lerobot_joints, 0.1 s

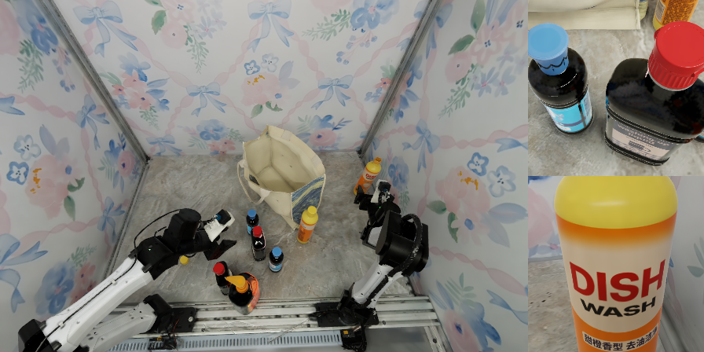R joints -29 107 33 67 -19 -2, 421 -483 134, 98 -19 -12, -19 -98 0, 87. L joints -37 56 46 -30 16 12, 209 80 207, 39 -67 -63, -85 -53 3, 56. Camera -90 -32 918, 61 -1 -80, -3 -100 -1
{"right_j1.pos": -29.3, "right_j2.pos": 107.0, "right_j3.pos": 33.3, "right_j4.pos": 67.2, "right_j5.pos": -19.1, "right_j6.pos": -1.7, "right_grip.pos": 94, "left_j1.pos": -37.2, "left_j2.pos": 56.2, "left_j3.pos": 45.6, "left_j4.pos": -30.0, "left_j5.pos": 16.3, "left_j6.pos": 11.6, "left_grip.pos": 60}

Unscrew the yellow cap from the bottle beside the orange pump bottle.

{"right_j1.pos": -29.3, "right_j2.pos": 107.0, "right_j3.pos": 33.3, "right_j4.pos": 67.2, "right_j5.pos": -19.1, "right_j6.pos": -1.6, "right_grip.pos": 96, "left_j1.pos": -44.2, "left_j2.pos": 62.8, "left_j3.pos": 52.1, "left_j4.pos": -24.6, "left_j5.pos": 9.9, "left_j6.pos": 7.0, "left_grip.pos": 61}
